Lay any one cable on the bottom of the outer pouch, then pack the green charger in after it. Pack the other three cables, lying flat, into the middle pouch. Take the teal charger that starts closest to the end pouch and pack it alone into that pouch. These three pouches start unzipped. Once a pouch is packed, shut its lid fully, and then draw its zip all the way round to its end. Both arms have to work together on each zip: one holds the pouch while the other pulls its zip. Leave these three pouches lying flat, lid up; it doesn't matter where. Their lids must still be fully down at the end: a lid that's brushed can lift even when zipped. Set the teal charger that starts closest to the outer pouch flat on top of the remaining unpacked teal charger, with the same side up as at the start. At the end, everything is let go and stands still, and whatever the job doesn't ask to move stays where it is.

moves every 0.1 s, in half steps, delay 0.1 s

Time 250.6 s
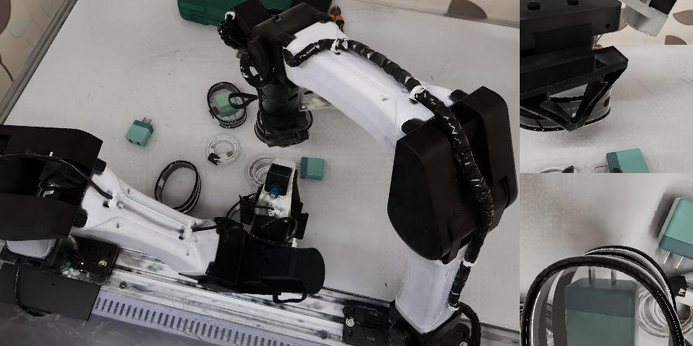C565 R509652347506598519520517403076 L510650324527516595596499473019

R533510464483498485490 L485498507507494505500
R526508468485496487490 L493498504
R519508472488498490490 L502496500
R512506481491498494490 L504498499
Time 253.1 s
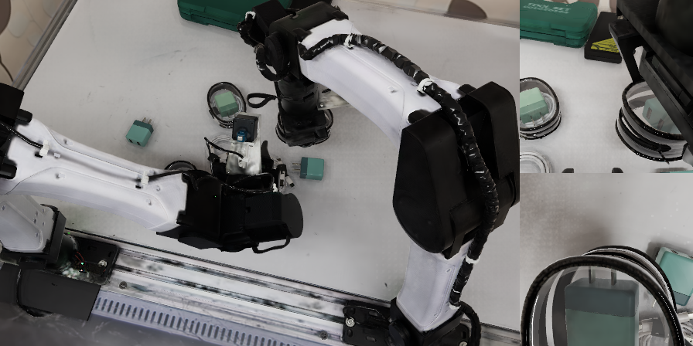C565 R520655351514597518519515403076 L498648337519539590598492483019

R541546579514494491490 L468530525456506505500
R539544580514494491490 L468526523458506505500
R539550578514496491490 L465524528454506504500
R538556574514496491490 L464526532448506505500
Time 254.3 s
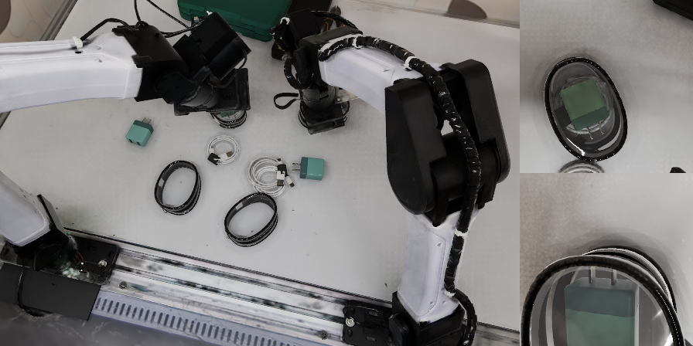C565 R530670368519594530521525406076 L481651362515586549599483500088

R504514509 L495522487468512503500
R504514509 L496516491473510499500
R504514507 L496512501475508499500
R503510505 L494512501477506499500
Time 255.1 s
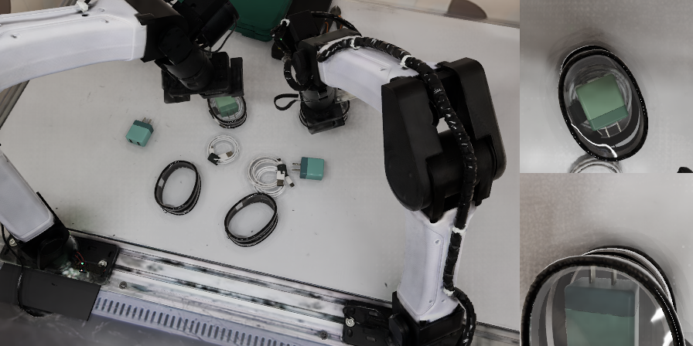C565 R531672369520593531523526406076 L478654365515595529599484502092

L502510489471504498500
L503510483459504498500
L505508485465504497500
L500510480473504499500
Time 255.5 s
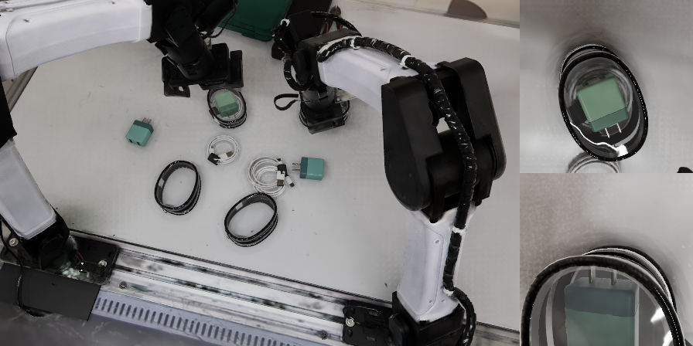C565 R531672369520593531523526406076 L478654368516597517598483505092

L498512470482506500500
L501508475488506501500
L505508483492506500500
L505508487492506500500
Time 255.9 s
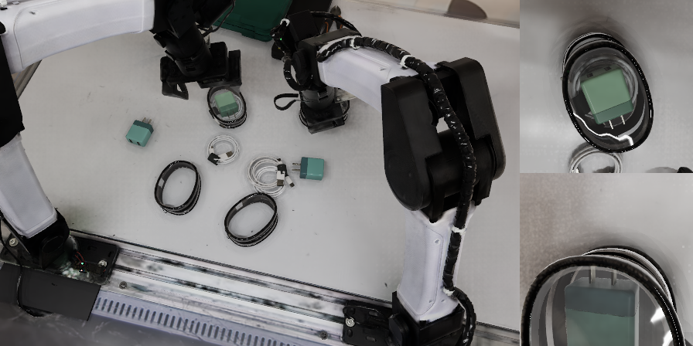C565 R531672369520593531523526406076 L477654366516598512599484505092

L506506491494504499500
L505504493
L504502497
hold
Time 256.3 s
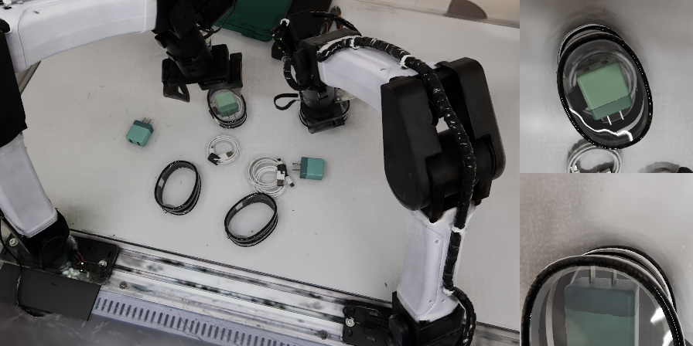C565 R531672369520593531523526406076 L477655365516598509598483504092

hold
hold
R500500498498500502515 L503512505507486496500
R500500500498500502515 L506524509514470491500
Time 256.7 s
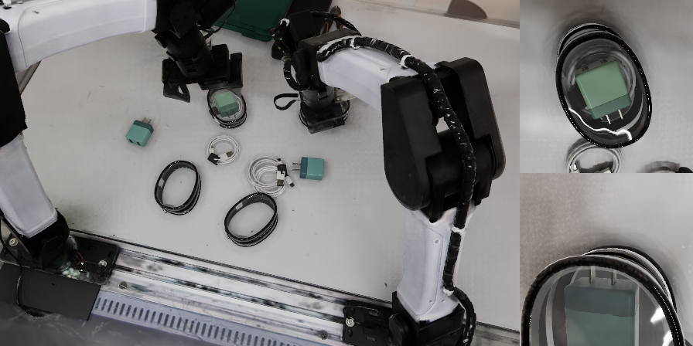C565 R531672369520593531523526406079 L478655365517598509598483504092

R500500500498500502511 L506538511518458488500
R498496500 L510532516526450486500
R496482503 L519518533533446481500
R497470507 L523514542536444478500
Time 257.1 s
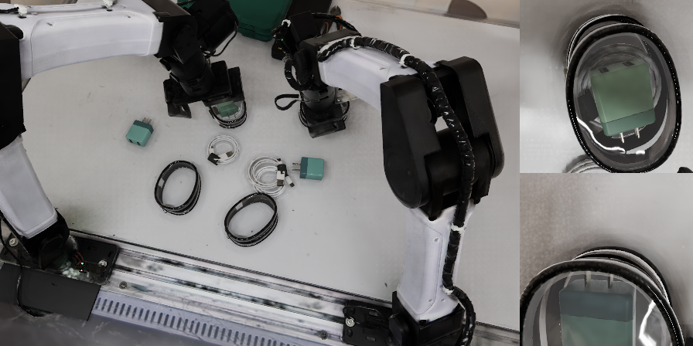C565 R531673369520594530522525406089 L477664363515598514597483519092

R497452505 L522526548533452481500
R500442498 L521538551527460484500
R511436485 L520536547522472487500
R520426477 L514540538515482493500
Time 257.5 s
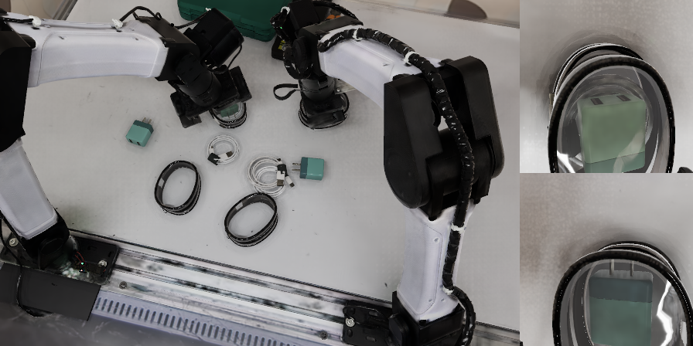C565 R530667371519593530522526406089 L481670368518594529589472535092

R536430468503494493500 L507528525511488496500
R550430467510488488500 L504512518509490496500
R560444463516476478500 L499506513507492496500
R566458466518468470500 L495508505504492499500
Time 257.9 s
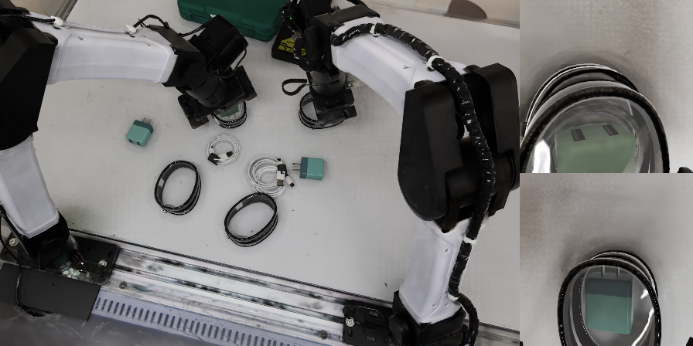C565 R535660366520593531527525407089 L482673371519593533588469537092

R566466474523462464460 L493510504504494501500
R564462484529458463460 L490510502502494502500
R563456491531458463460 L490510502502494502500
R562452495533456462478 L492510500
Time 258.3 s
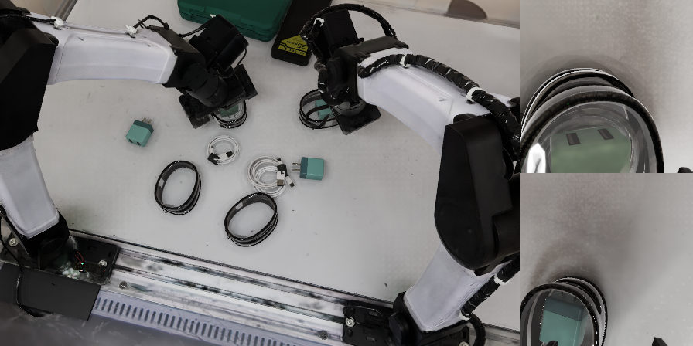C565 R545659359526587541548525416042 L483673372519592534587468538092

R561450499535456462487 L493510497
R561454497535456460500 L495510497
R559452498535456460500 L495510497
R555452499535456460500 L495510497
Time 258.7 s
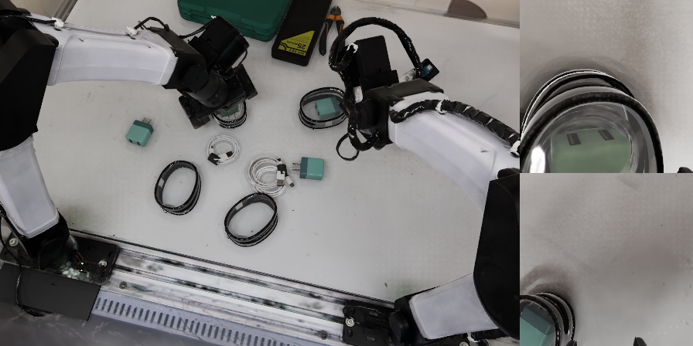C565 R554656354528578556568524431029 L482673372518592535587468538093

R555450499537456462500 L495510495
R551448500535456462500 L495510495
R530454508529466473500 L495510497
R520454510528466476500 L495510495
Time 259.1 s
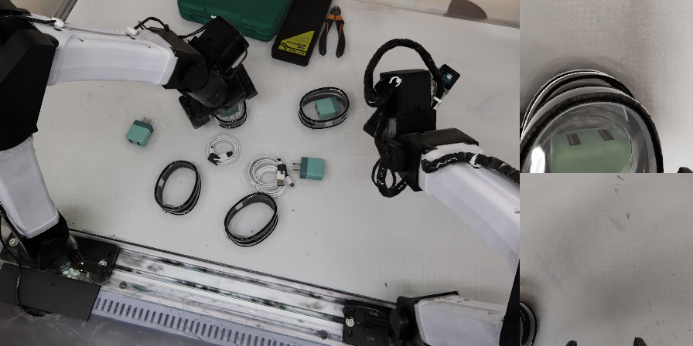C565 R565654351529567568583518447029 L482673372518592535587468538093

R516458507528466478500 L495510495
R522464497526468478500 L495510495
R511464502523474483500 L495510495
R504462509521476485500 L495510495
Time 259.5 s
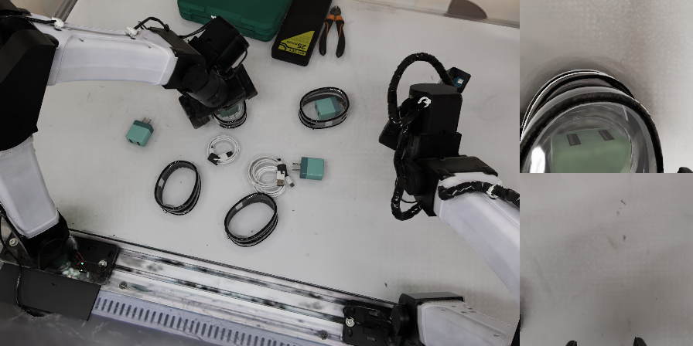C565 R568652350526561575589514458029 L482673372518592535587468538093

R502466508520478488500 L495510495
R508470500520480488500 L495510495
R508470498520482488500 L495510495
R506470501520482490500 L495510497
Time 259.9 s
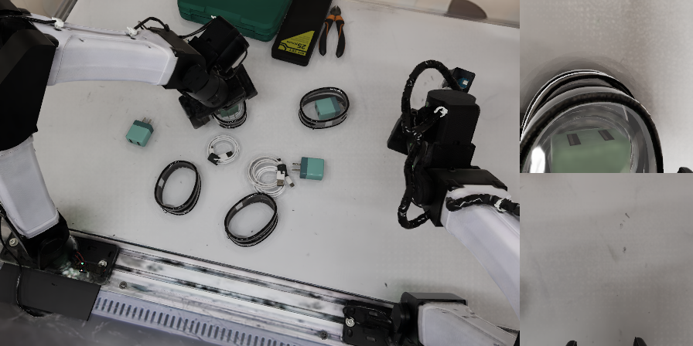C565 R571651349523557579593510466029 L482673372518592535587468538093

R506468501520482490500 L495510495
R502470502519484492500 L495510495
R497470505523474483500 L495510495
R491472508528466476500 L495510495
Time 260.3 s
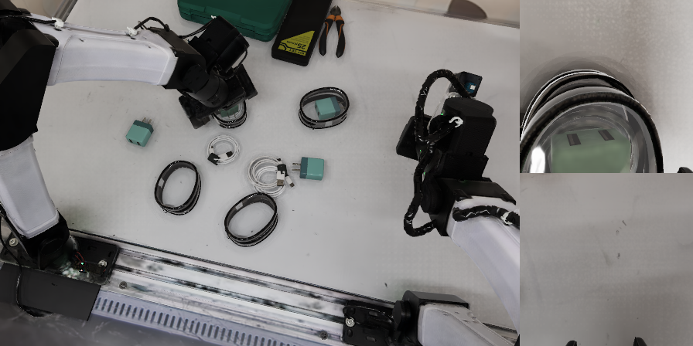C565 R573650348521553582596507471029 L482673372518592535587468538093

R489474506526470478500 L495510495
R488468509523478485500 L495510495
R486460513523486491500 L495510495
R490462510519492494500 L495510495
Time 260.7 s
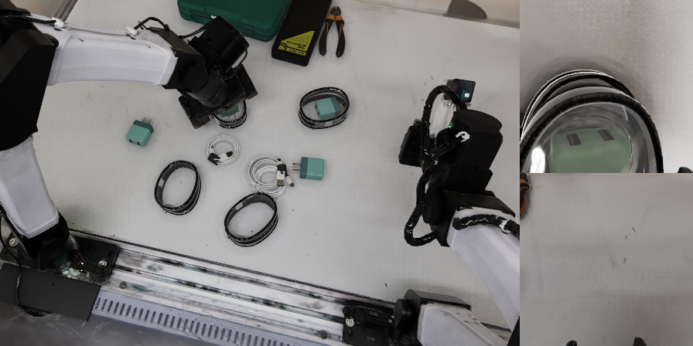C565 R573650349515548586599500483029 L482673372518592535587468538093

R493470506516494497500 L495510495
R495472505514494497500 L495510495
R495476503512496499500 L495510495
R496486503508498500500 L495510495
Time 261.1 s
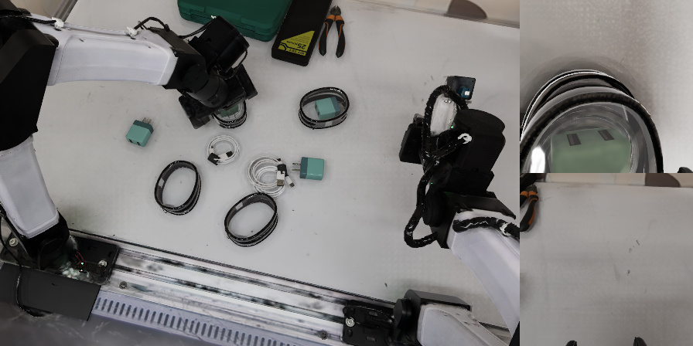C565 R572647349513543589599500486029 L482673372518592535587468538093

R500494500 L495510495
L495510495
L495510495
L495510495
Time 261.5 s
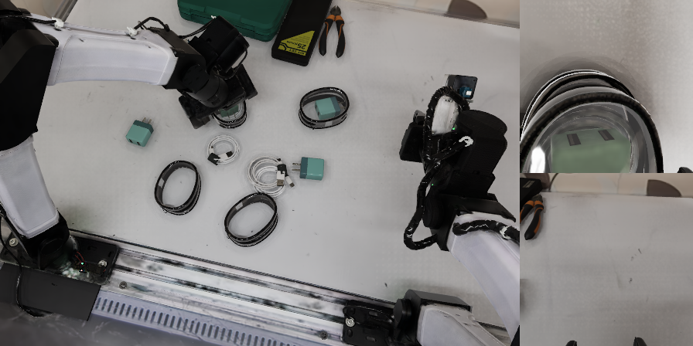C565 R572646350513542590599500486029 L482673372518592535587468538093

L495510495
R478502492502500500500 L495510495498502502474
R456504485504496499500 L495510495498500502474
R432504476506494501500 L497490496498500502486
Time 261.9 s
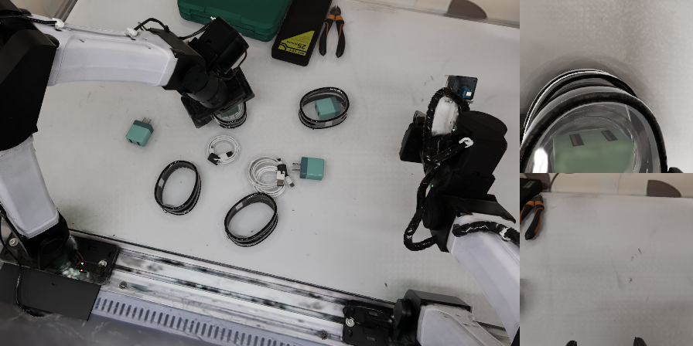C565 R569647348511541591599500488029 L482673371518592535587468538078

R425502473508496500500 L497474495498500502490
R432498476511500502500 L497460495498500502490
R437498474511504502495 L497440478498500500490
R439498474511506502495 L501422465498498500490
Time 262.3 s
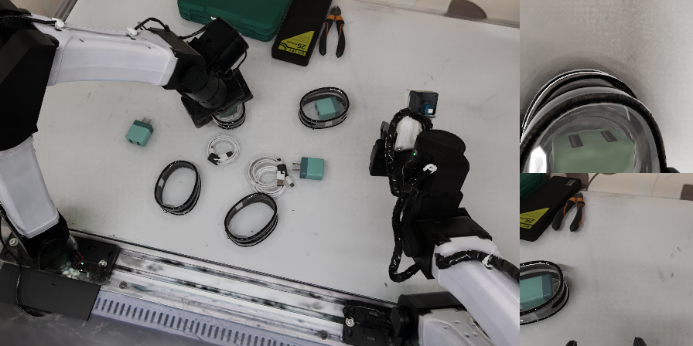C565 R554648344502537593600500497027 L481673370516593533587471539078

R439498474511508502500 L507406456
R442496475511508502500 L514404450499490494490
R444496475511510502500 L512412449494484493490
R446498477511510502500 L507426445489478496490
